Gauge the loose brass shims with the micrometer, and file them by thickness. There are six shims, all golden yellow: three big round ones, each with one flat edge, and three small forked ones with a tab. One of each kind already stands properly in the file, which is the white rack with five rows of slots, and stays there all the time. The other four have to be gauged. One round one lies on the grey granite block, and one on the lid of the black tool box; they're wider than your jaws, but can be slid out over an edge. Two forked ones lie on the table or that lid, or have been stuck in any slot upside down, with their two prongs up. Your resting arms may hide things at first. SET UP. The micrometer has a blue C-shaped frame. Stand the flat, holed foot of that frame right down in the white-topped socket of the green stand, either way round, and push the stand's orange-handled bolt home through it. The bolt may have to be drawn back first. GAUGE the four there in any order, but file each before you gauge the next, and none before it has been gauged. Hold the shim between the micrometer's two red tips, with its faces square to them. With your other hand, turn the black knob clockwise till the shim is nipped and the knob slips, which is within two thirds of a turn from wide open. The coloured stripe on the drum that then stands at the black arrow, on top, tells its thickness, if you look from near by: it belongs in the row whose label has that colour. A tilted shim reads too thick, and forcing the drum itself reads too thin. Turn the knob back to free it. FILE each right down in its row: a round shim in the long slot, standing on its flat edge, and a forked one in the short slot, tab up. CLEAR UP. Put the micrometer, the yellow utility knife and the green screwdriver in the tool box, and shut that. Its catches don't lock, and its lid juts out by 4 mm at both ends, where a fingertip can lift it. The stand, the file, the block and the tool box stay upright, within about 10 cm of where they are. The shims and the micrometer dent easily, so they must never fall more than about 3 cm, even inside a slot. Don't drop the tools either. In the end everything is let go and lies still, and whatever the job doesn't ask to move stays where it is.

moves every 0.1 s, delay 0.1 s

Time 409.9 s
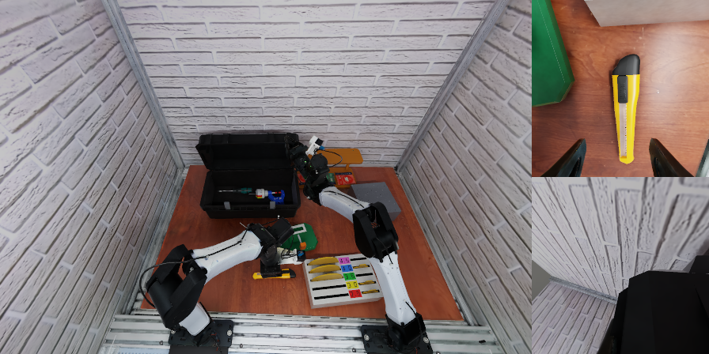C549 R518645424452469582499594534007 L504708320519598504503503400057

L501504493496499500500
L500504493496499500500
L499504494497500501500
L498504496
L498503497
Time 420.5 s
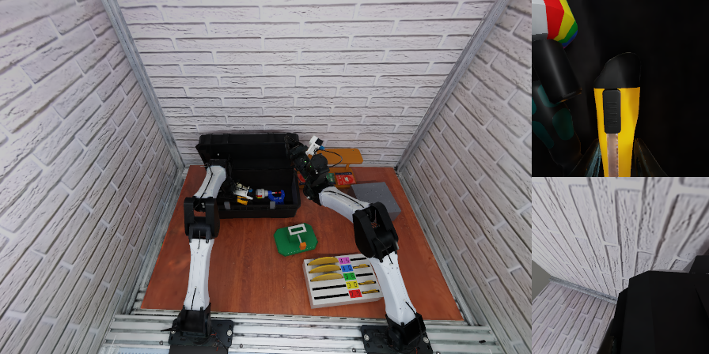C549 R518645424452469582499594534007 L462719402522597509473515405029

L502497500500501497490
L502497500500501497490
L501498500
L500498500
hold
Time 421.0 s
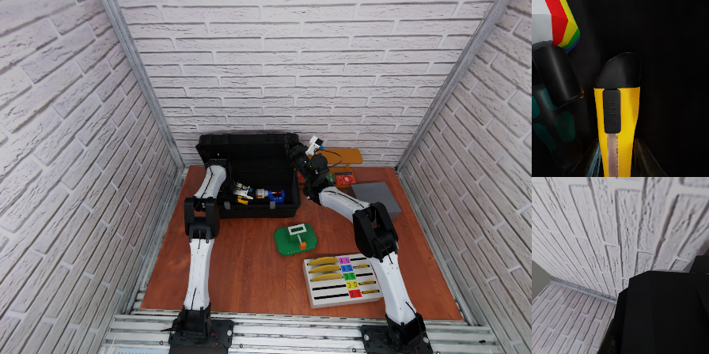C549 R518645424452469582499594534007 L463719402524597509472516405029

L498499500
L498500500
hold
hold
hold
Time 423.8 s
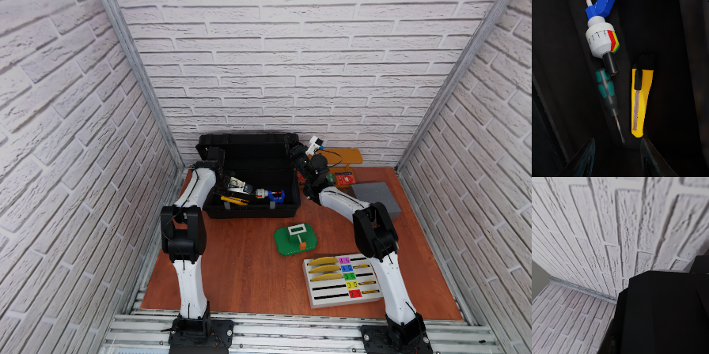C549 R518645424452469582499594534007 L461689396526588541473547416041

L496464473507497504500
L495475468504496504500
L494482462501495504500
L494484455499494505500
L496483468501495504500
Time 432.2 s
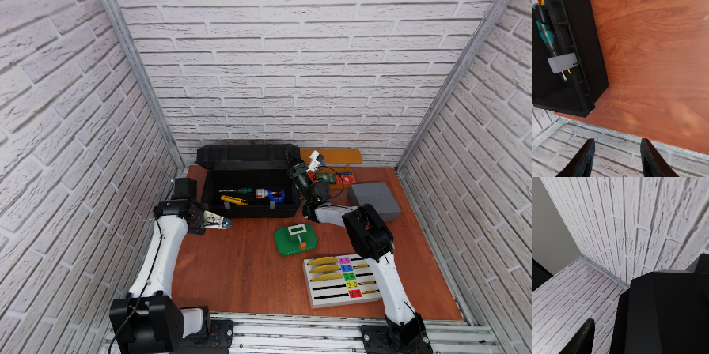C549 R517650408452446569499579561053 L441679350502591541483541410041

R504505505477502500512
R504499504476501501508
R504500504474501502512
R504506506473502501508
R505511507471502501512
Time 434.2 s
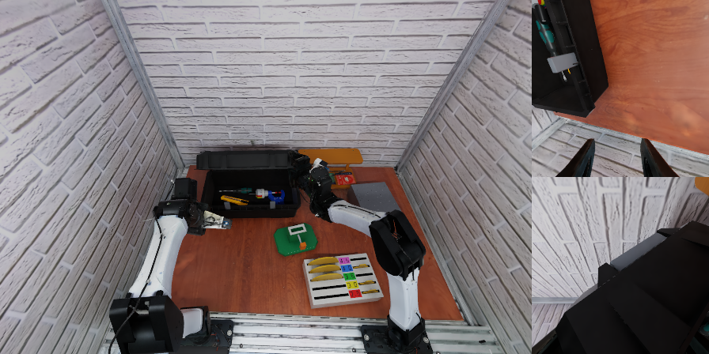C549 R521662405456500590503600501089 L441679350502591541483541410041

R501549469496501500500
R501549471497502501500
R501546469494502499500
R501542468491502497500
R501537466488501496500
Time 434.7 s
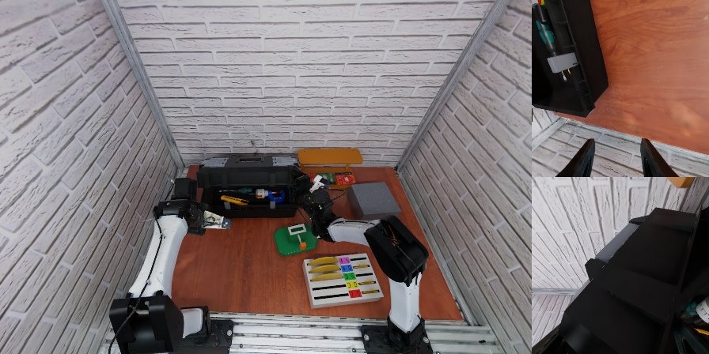C549 R521671393456498590501600503089 L441679350502591541483541410041

R501531465488501496500
R500523470488501496500
R499514476490501497500
R499508480490501498500
R500510481490501498500
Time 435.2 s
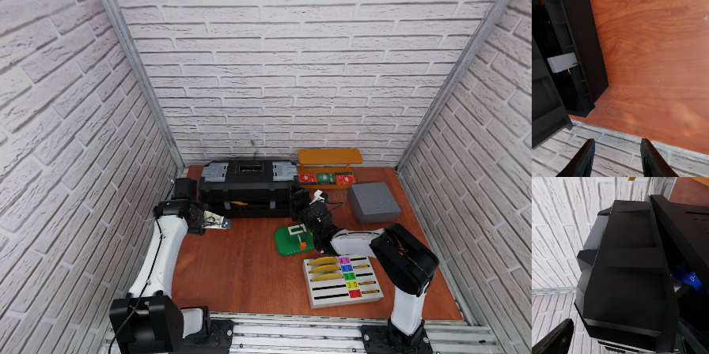C549 R521680381458513590509599489089 L441679350502591541483541410041

R500510476491501498500
R499508474493500499500
R499504475495500500500
R500502484496501501500
R500502487497501501500
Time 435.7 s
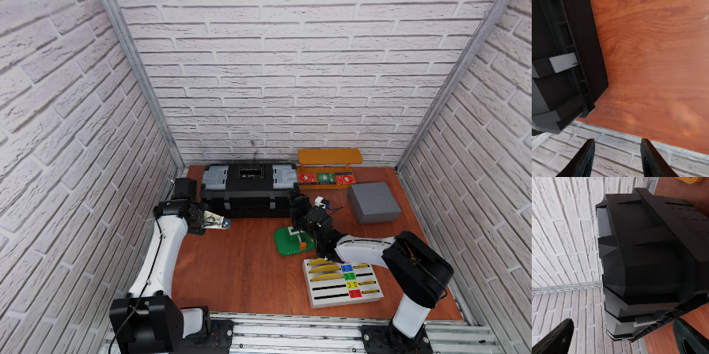C549 R521680373458521588512598483089 L441679350502591541483541410041

R500503488497501501500
R500504486
R499502486
R500501487
R500501488498500501500
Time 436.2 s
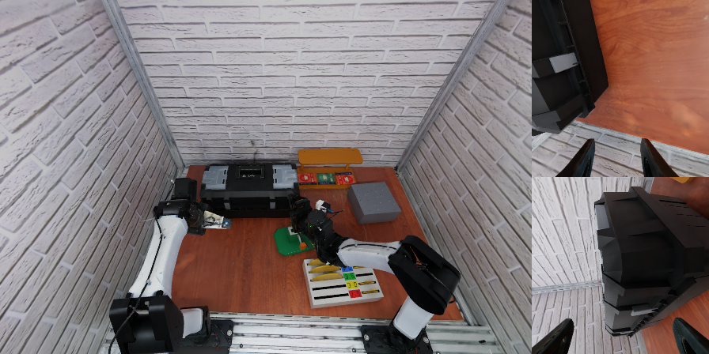C549 R521680370459522588512597481089 L441679350502591541483541410041

R500501488
R499502491
R499503494
R499504496
R499504496
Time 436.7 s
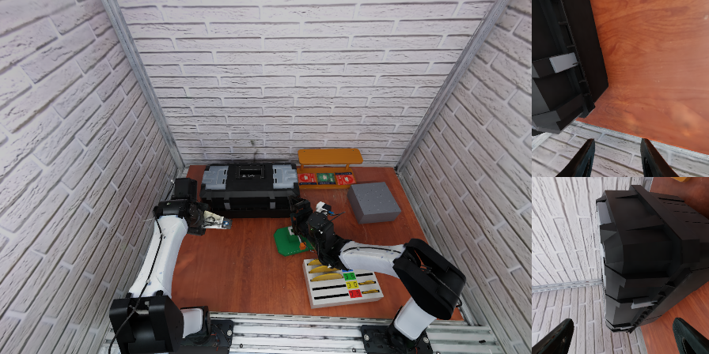C549 R521680367459523588513597481089 L441679350502591541483541410041

R499504496
R499503496
R499503497
R499501498
hold
hold
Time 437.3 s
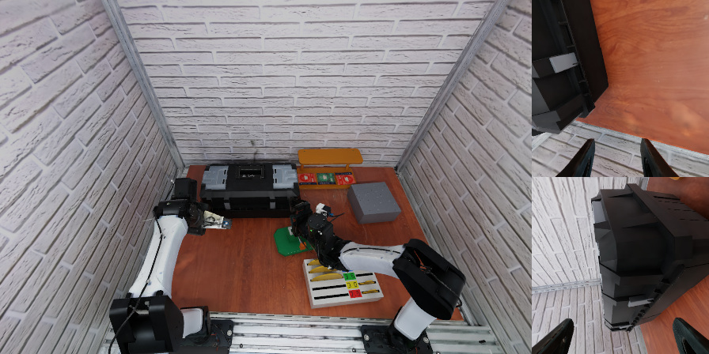C549 R521681366458524588512597479089 L441679350502591541483541410041

hold
hold
hold
hold
hold
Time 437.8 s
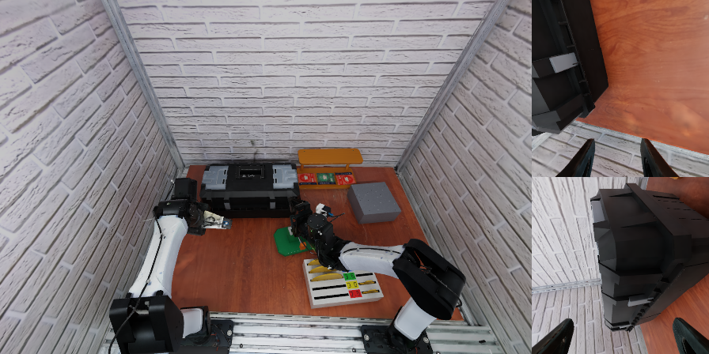C549 R521681366458524588512597479089 L441679350502591541483541410041

hold
hold
hold
hold
hold
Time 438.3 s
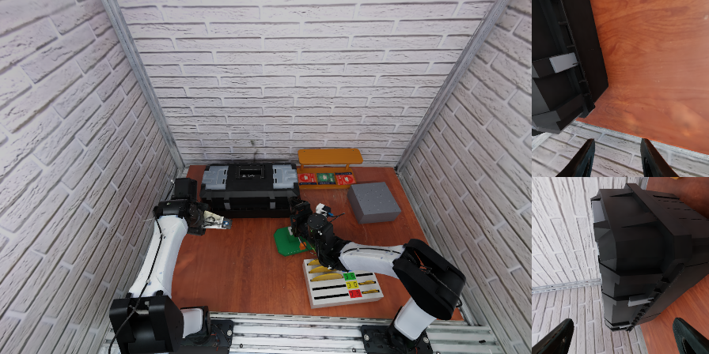C549 R521681366458524588512597479089 L441679350502591541483541410041

hold
hold
hold
hold
hold
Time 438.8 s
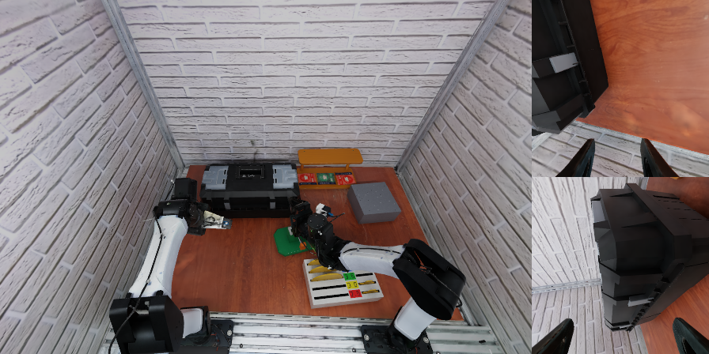C549 R521681366458524588512597479089 L441679350502591541483541410041

done
